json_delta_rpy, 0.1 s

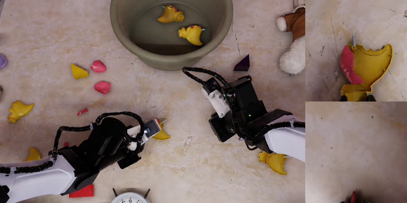R 296 -137 16, 40 28 -88, 57 -82 0, 19. L 241 68 31, 52 -50 -70, -83 -49 -26, 22. Camera -7 -1 850, 39 4 -92, 2 -100 -4

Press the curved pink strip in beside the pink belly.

{"right": {"grip": 0.22}, "left": {"position": {"x": 0.3, "y": 0.1, "z": 0.1}, "grip": 0.17}}
